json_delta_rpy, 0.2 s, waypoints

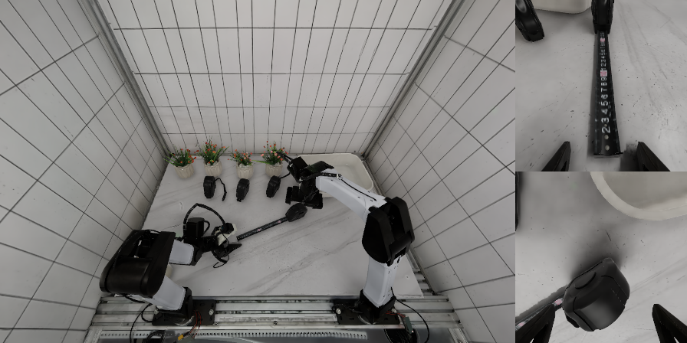R 360 -127 95, 12 -4 -99, -21 -98 1, 93. L 245 148 12, 34 -82 -47, -93 -38 0, 57. Camera -53 61 796, 65 0 -76, 0 -100 0

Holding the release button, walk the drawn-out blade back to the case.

{"right": {"position": {"x": -4.4, "y": 5.8, "z": 13.7}, "rotation": {"roll": 5.1, "pitch": 0.6, "yaw": 20.0}}, "left": {"position": {"x": -0.1, "y": 0.0, "z": 0.0}}}
